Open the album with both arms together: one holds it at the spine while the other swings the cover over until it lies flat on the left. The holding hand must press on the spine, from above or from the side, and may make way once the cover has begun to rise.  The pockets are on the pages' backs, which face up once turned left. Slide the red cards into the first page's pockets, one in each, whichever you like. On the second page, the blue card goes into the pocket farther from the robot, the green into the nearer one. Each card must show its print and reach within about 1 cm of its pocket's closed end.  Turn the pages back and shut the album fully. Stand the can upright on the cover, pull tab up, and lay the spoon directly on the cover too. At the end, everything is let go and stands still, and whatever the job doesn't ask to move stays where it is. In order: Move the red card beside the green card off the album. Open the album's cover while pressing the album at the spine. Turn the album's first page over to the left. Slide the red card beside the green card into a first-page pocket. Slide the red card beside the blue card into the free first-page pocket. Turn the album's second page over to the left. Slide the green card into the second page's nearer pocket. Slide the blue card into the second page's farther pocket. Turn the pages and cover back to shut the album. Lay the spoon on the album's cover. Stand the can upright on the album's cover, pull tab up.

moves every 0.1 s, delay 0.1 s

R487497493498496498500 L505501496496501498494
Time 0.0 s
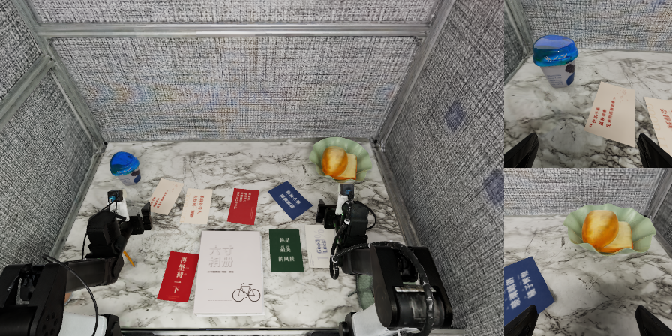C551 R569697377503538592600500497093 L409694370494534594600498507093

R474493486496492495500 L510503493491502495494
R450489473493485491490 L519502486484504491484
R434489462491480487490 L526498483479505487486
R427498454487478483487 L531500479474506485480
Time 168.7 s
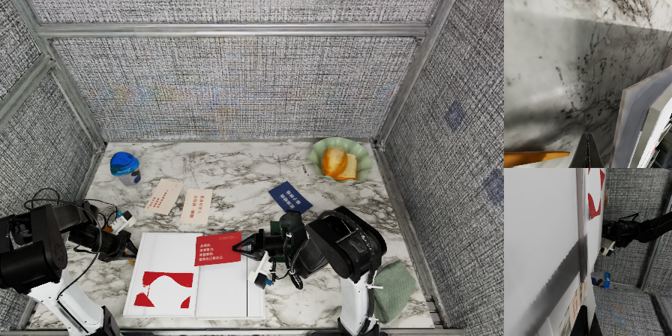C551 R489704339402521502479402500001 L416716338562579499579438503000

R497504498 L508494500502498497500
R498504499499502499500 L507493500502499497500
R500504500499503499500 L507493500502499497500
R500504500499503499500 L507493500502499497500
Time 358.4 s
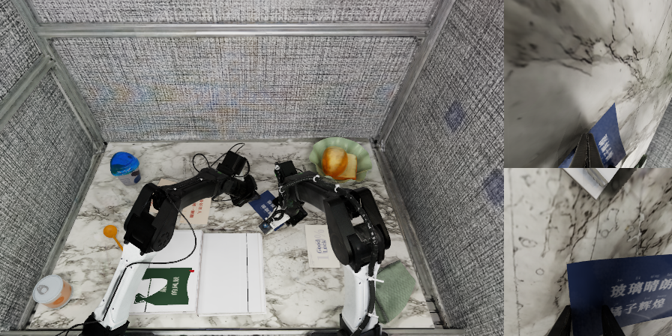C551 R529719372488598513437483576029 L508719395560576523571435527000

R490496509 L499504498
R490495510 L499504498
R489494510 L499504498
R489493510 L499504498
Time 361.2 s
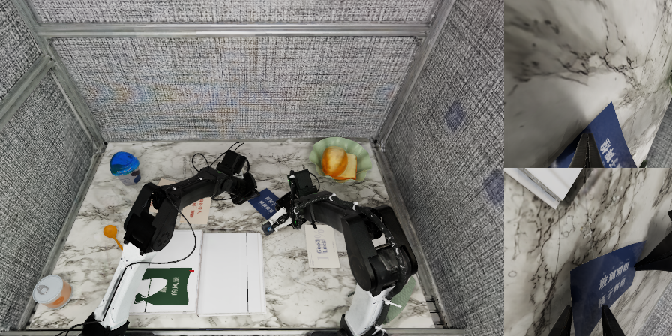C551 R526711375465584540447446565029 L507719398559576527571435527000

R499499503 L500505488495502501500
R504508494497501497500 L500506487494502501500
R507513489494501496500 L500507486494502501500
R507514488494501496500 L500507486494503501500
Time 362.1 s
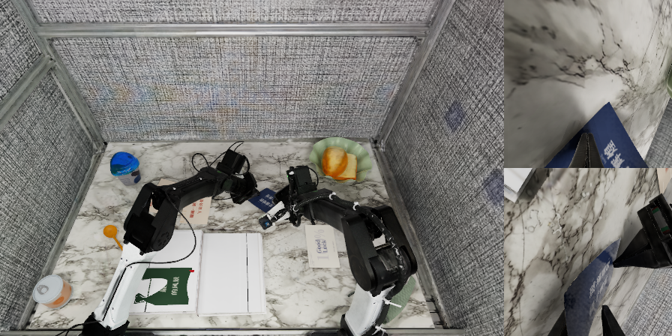C551 R523708379462581545447441561029 L507718398559576528571435526000

R506508495497501498500 L500506487495502501500
R504505497 L500506488495502501500
R503504499 L500505488495502501500
R502503499 L499505489495502501500
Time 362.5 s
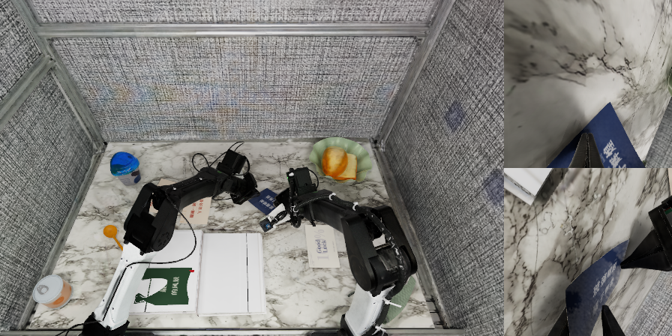C551 R524709377463583543447444563029 L507718398559576527571435527000

L499505490495502501500
L499505490496502501500
L499505490496502501500
L499505490496502501500
L499505490496502501500
L499505490496502501500
L499505490496502501500
L499505490496502501500
L499505490496502501500
R499495501505500504500 L499505490496502501500
R499491501511500509500 L499504490496502501500
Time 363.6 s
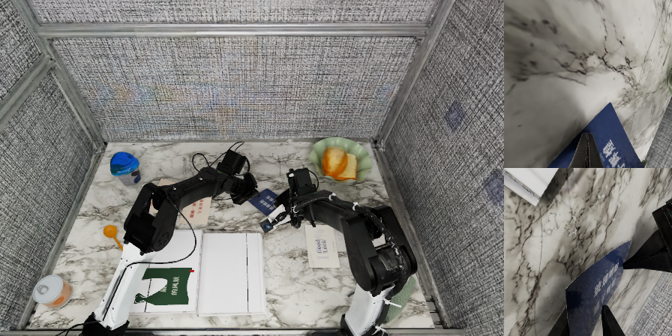C551 R524710377464583543446444563029 L507718398559576527571435527000

R497484503515500513500 L499504490496502501500
R494471510519500516500 L499502492496502501500
R490460519522500518500 L499501493497501500500
R487457521524499518500 L499501494497501500500
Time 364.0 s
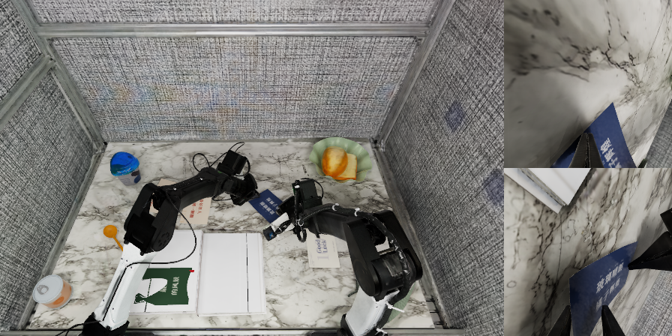C551 R526713374459578548451437560029 L508719397559576525571436527000

R486456522524499518500 L499501494
R485452524525499518500 L499500494
R484453523524498517488 L499500494
R485454523523498515488 L499500494
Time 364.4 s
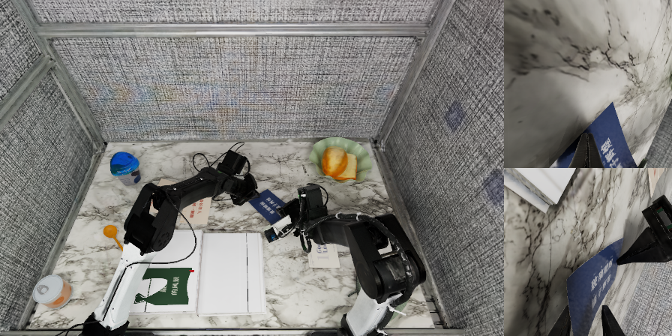C551 R526712374452568555459427554026 L508719397559576525571436527000

R486458522519498511484 L499500494497501501500
R489464520515498508490 L499501493497502501500
R493475512508498504489 L495492489497502501500
R495481508504499502495 L491482485497502501500
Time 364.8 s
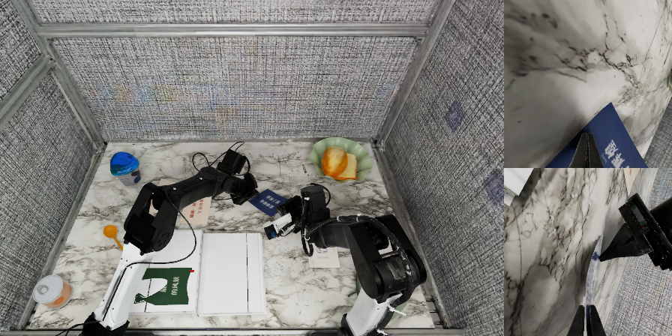C551 R524708377448559562463419546005 L508718397559576526571435527000

R495484507503499501500 L483473479497502501500
R498494502 L476464475497502500500
R498495502 L477459476498502499500
R499493502501500500500 L478453478501503497500
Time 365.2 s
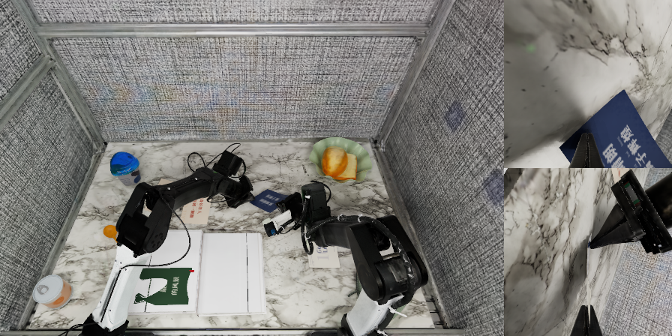C551 R524705379447556563464417543001 L502717391556580522574440531000

R499492502 L480447483504503495500
R499491502502500501500 L485436495510502491500
R499488502503500502500 L489431505514502489500
R498488502503500502500 L497431519517501487500
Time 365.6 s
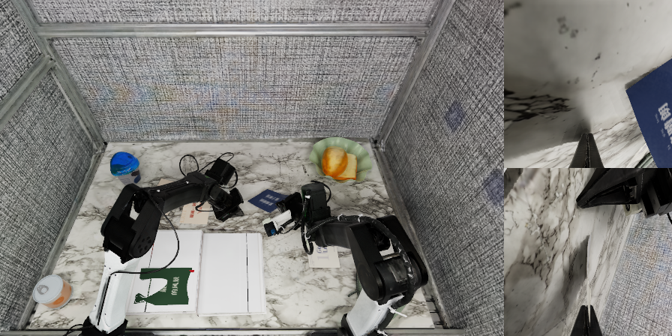C551 R524704379447556564464417543001 L493719376549587509579451538000

R498489502503500502500 L503432529519500487500
R498489502503500502500 L508436533520500487500
R499486502504500503500 L505436529519500487500
R499484502504500503500 L501434527519500487500
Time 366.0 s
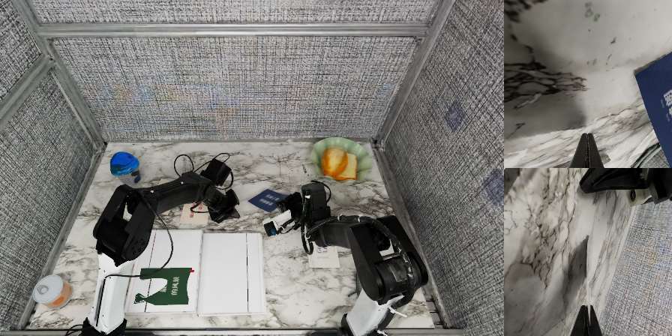C551 R524704379447556564465417543001 L490717374549587508579452538000

R498483501505500504500 L499433525519500487500
R497483501505500504500 L502433528520500486500
R497485501504499504500 L506435531520500486500
R498485502504500504500 L506437530520500486500
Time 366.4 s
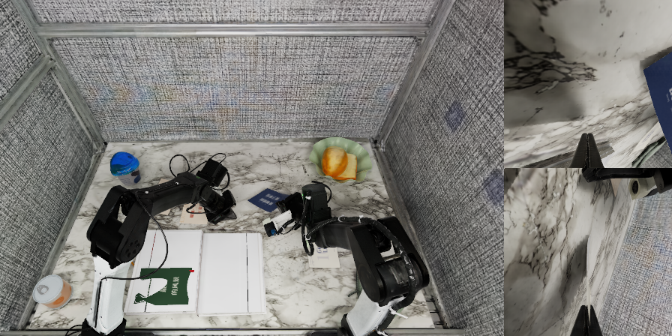C551 R524704378446554564465416542001 L488716372549587508579452538000

R498484502504499504500 L505437529520500486500
R497483502504499504500 L503436528520500486500
R497485502504499503500 L505435532520500486500
R498489502503500503500 L507436533521500486500
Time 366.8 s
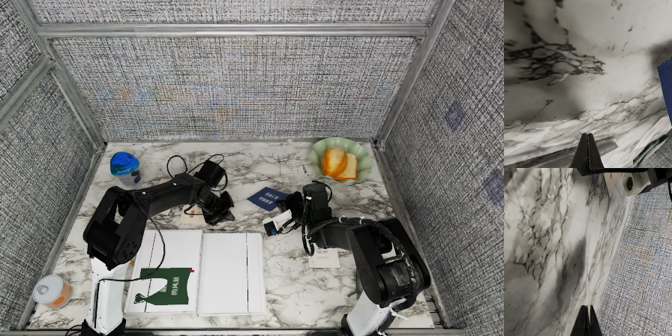C551 R523702378445552565466415540001 L486715371549587507579452538000

R498490501503500503500 L507437532520500487500
R499489501503500503500 L505436530520500487500
R499490501502500503500 L504436530520500487500
R498489501502500503500 L505437530520500487500
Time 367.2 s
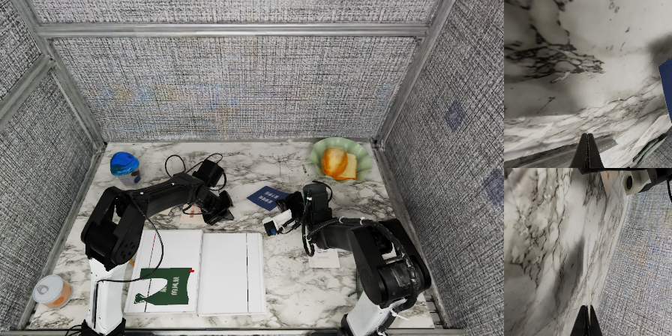C551 R523701379445551566467414539001 L485714370549587507579452538000

R499490501502500502500 L507439531520500487500
R499491501502500502500 L508441530519500487500
R499491501502500502500 L508442530519500487500
R499492501 L508441531519500487500
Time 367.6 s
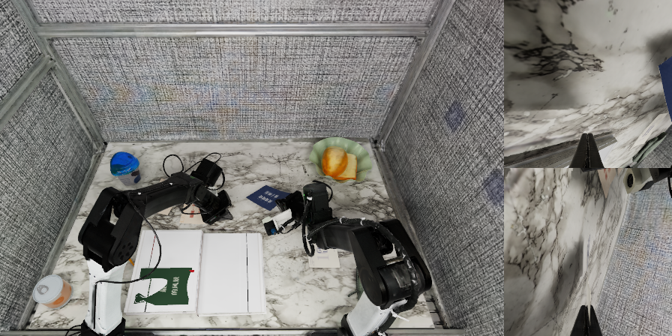C551 R523700379444551566467414539001 L485713371550586508579451538000

R499493501 L509444530519500488500
R499495501 L510453526517500490500
L510466520513500492500
L509479514509500495500
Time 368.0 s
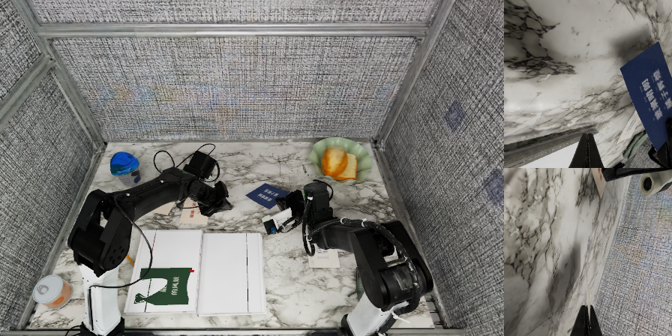C551 R523699379444549567469413537001 L485703375556581517575442532000

L505490509505500497500
L502497505
L501499502
hold
